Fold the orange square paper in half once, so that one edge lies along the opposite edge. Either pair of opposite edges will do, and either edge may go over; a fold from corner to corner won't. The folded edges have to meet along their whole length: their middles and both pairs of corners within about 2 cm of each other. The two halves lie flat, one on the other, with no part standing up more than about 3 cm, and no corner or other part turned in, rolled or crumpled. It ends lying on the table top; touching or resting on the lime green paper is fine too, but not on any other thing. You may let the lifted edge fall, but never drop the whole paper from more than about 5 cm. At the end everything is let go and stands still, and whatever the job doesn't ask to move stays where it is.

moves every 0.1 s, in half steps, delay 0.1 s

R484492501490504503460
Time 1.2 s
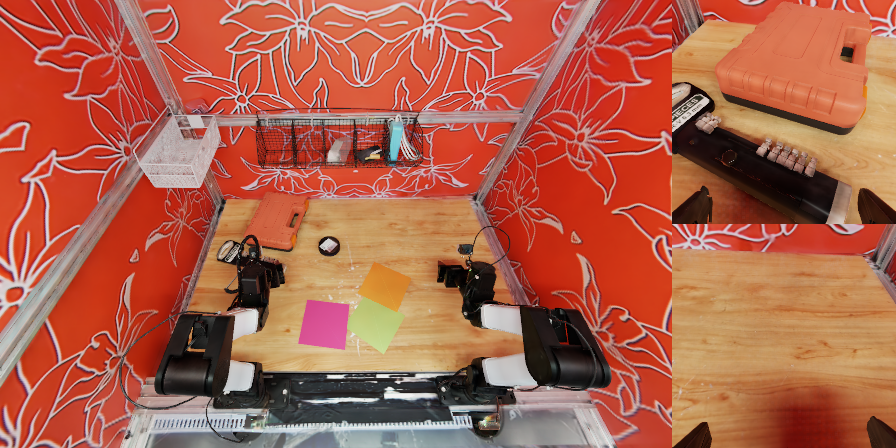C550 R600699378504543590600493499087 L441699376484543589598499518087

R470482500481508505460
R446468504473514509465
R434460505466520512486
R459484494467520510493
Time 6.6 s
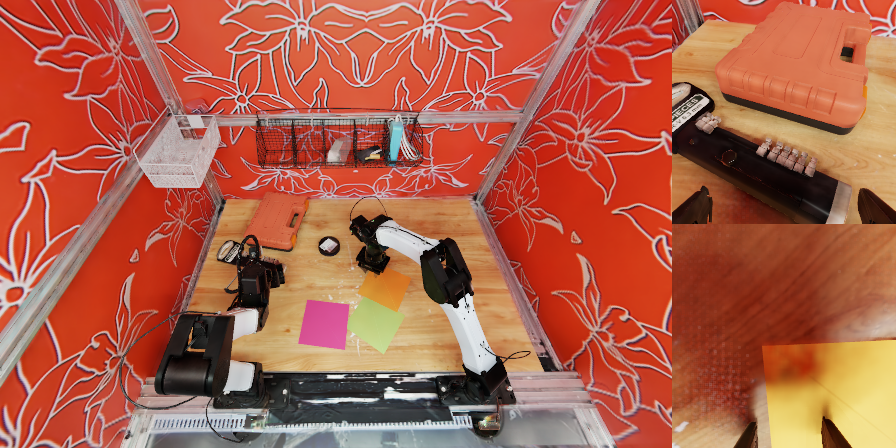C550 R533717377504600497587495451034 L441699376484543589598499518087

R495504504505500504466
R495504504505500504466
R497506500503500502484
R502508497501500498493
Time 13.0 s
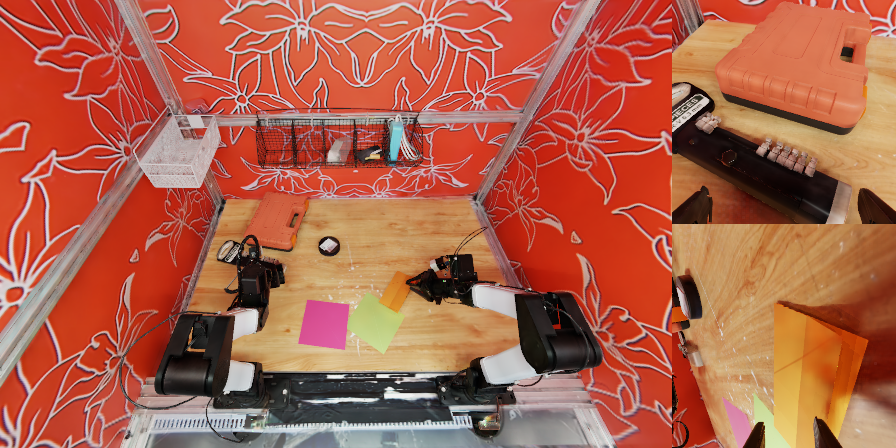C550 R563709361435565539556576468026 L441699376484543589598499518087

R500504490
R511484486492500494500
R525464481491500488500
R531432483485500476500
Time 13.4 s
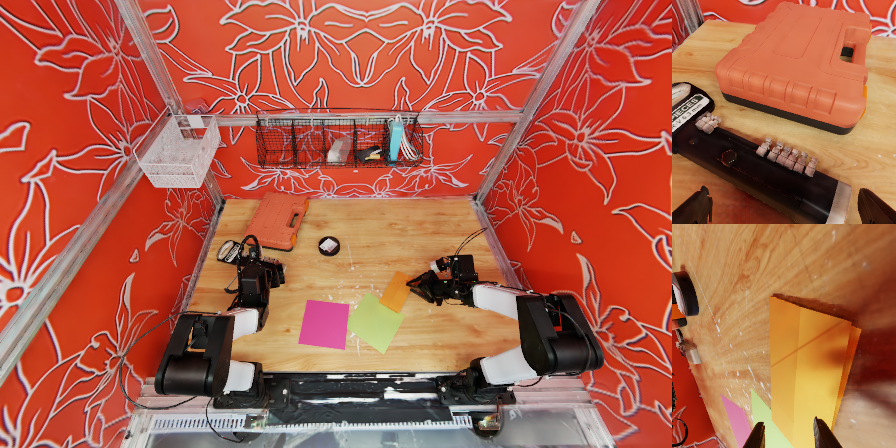C550 R564707359435567537557575466026 L441699376484543589598499518087

R533414490481500463500
R525430487476500462500
R519460475471502463500
R515500464471502473500
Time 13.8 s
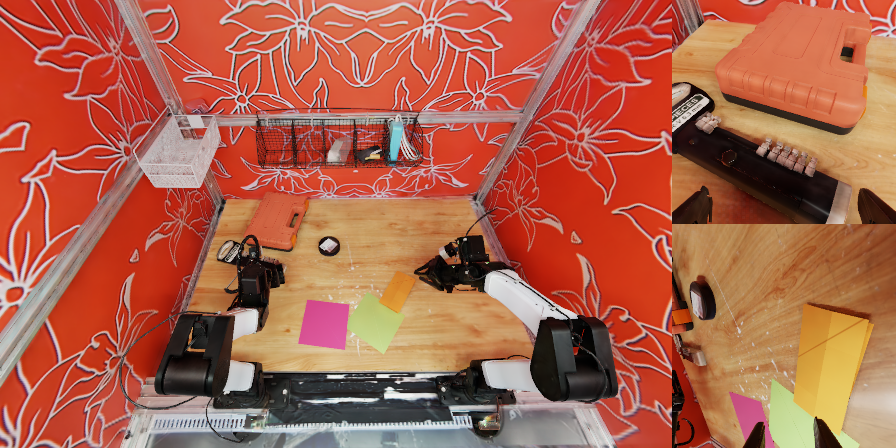C550 R567691361445575536566566465026 L441699376484543589598499518087

R515514471477502480500
R512514484485502486500
R508506496493502490500
R505500504498502493500
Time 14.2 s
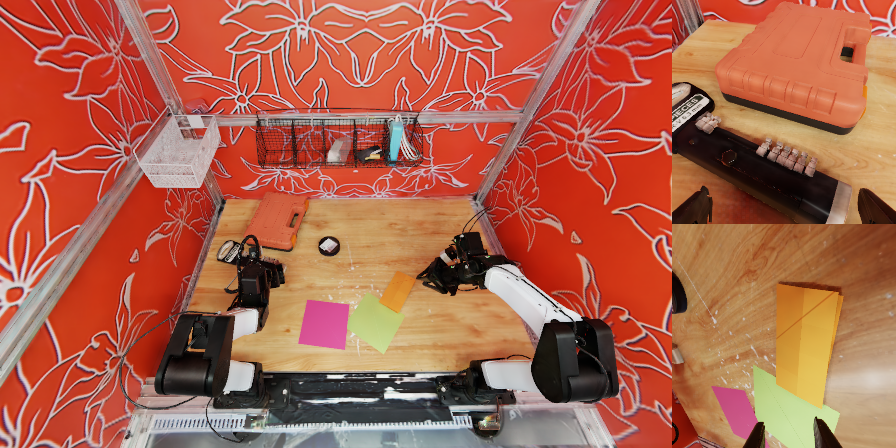C550 R568693357450582528570558458026 L441699376484543589598499518087

R502498507
R501498508
R501500506
hold
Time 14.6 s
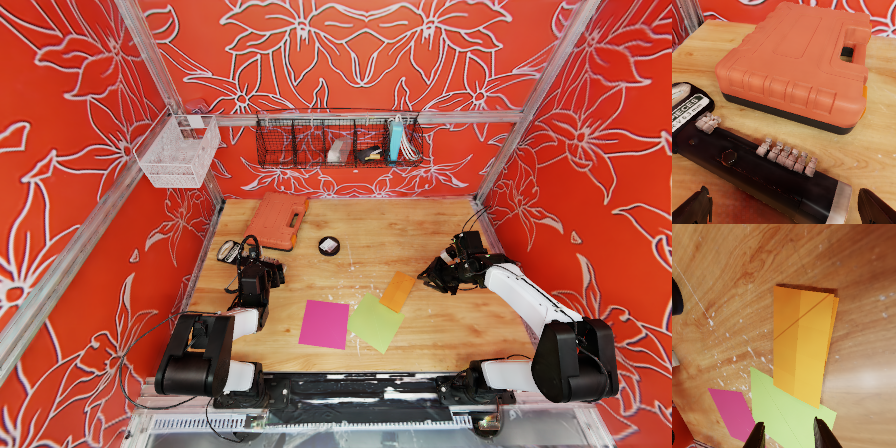C550 R569692358452583529571556458026 L441699376484543589598499518087

hold
hold
hold
hold
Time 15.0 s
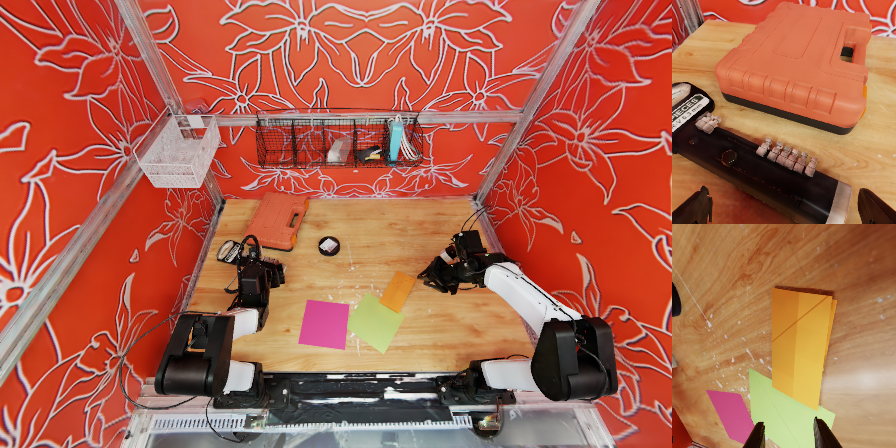C550 R569692358452583528572556458026 L441699376484543589598499518087

hold
hold
hold
hold
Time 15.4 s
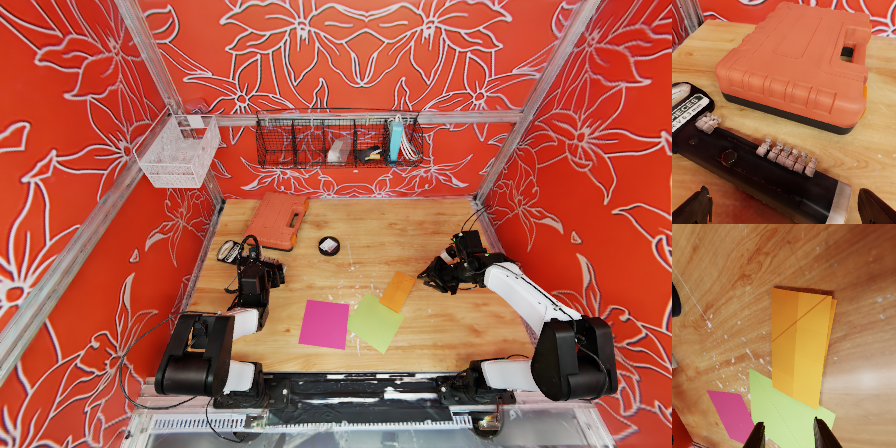C550 R569693358452583528571556458026 L441699376484543589598499518087

hold
hold
hold
hold
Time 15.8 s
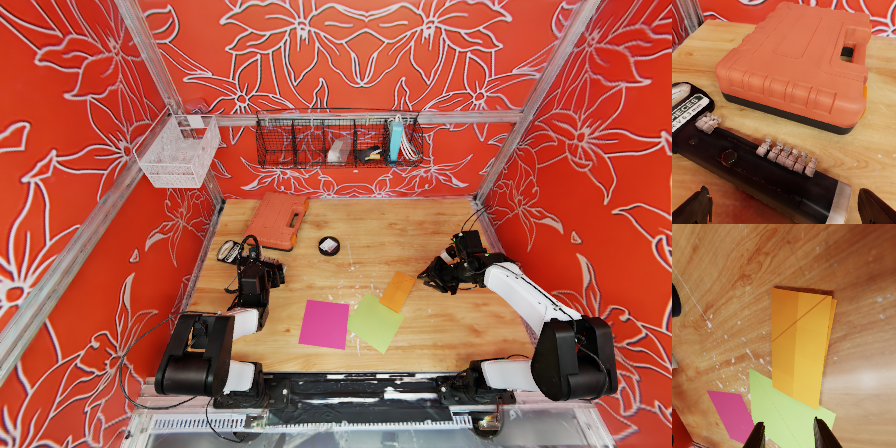C550 R569693358452583528571556458026 L441699376484543589598499518087

hold
hold
hold
hold
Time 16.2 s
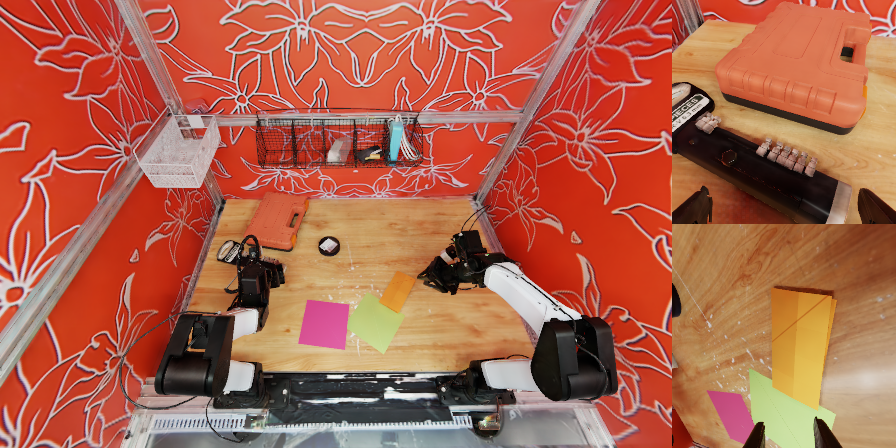C550 R569693358452583528571556458026 L441699376484543589598499518087

done
